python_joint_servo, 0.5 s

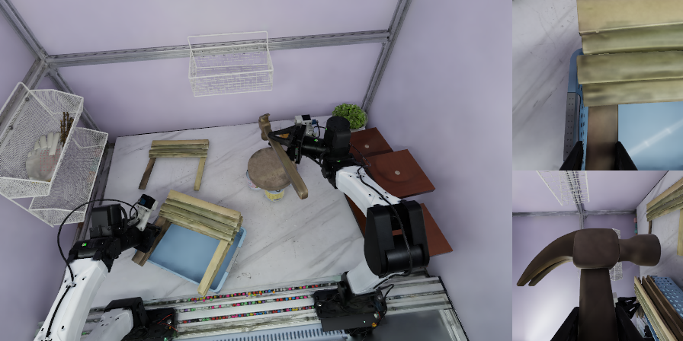R joints 3 89 60 24 -61 85, 404 -127 304, 42 91 -6, -4 -4 -100, 28. L joints 1 52 36 -40 17 25, 243 255 131, 53 -29 -80, -49 -87 -1, 26. Camera -121 -43 913, 57 -3 -82, -10 -99 -3
right.servo_j([0.061, 1.560, 1.040, 0.414, -1.065, 1.488])
right.gripper.move(0.028)
left.servo_j([0.025, 0.910, 0.625, -0.692, 0.304, 0.430])
left.gripper.move(0.026)

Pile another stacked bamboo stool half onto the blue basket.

right.servo_j([0.061, 1.561, 1.036, 0.415, -1.063, 1.491])
right.gripper.move(0.000)
left.servo_j([0.026, 0.934, 0.614, -0.679, 0.323, 0.430])
left.gripper.move(0.000)
